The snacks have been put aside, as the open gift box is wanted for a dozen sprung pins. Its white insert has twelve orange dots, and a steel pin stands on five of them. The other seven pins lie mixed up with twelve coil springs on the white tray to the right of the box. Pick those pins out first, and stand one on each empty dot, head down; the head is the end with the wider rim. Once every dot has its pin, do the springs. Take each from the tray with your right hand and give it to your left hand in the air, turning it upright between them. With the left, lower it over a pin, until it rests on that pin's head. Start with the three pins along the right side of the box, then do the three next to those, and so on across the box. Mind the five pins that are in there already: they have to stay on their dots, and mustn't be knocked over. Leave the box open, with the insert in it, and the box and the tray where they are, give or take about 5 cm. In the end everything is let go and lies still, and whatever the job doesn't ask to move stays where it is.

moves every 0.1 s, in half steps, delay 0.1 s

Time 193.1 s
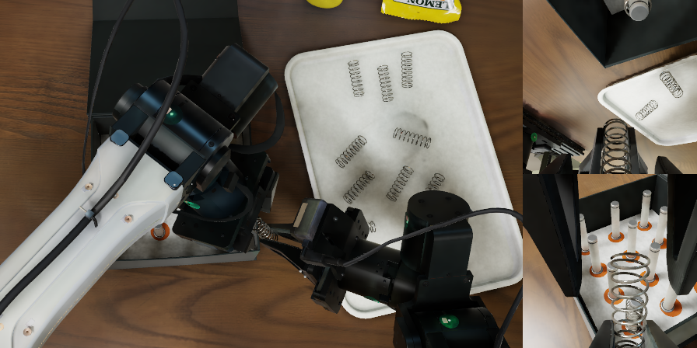C575 R519685280417543535540503592014 L516680280544587479539502592039

L501498498
hold
hold
L500500500500500500460
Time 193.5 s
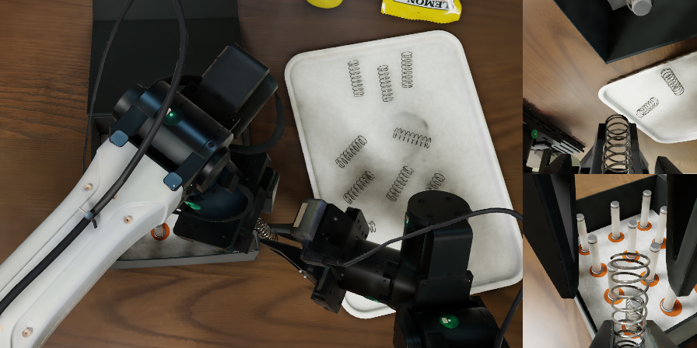C575 R519685280417543535540503592014 L516679280545587479539502592039

L500500500500500500460
L501500498500500500485
L501500498500500500487
L501500498500500500487
L501500498500500500487
R500500500500500500517
R501500498500500500517
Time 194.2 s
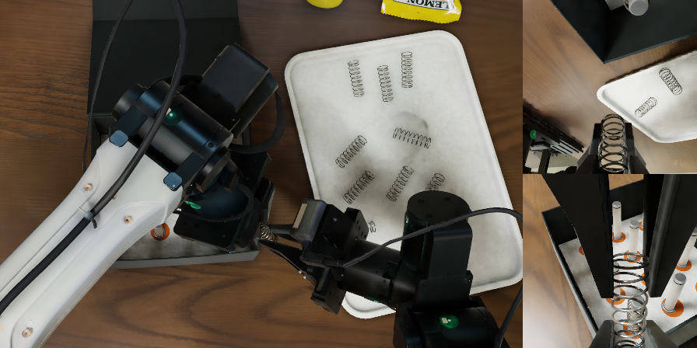C575 R519685280416542534539503592017 L517679281545587480538502592014

R521490491500500500513
R541482484
R574482497479512494500 L496502511512514503490
R596486514458522488500 L495502519523528507490
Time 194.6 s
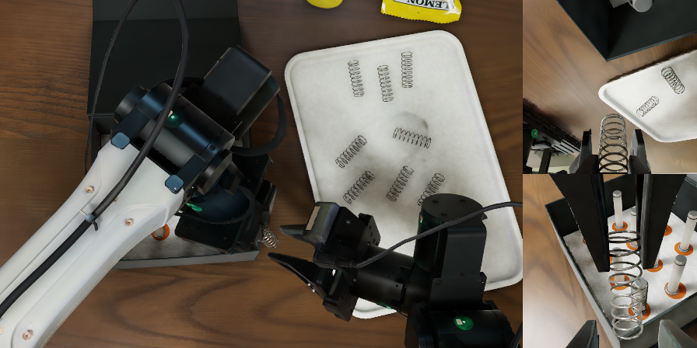C575 R525684277418547532543514589030 L517679280545587479539502592014

R601502539442534479500 L492504536544558515490
R601528555432544471500 L493504555562582522490
R605548556424556464500 L491518567567600531490
R611556552417568461500 L484532573568610540490
